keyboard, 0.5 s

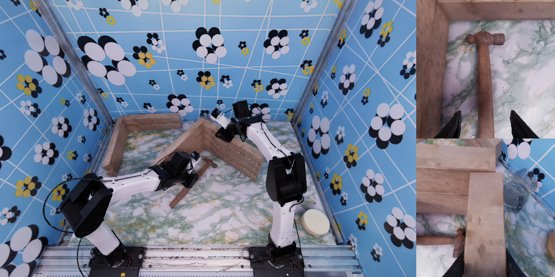R 46 690 605, -54 72 44, 59 -6 81, 35. L -86 802 441, 37 80 48, 79 0 -62, 56. Camera 882, -1 77 64, 100 1 0

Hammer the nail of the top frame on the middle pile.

R> x35 L> d15 f35 w23
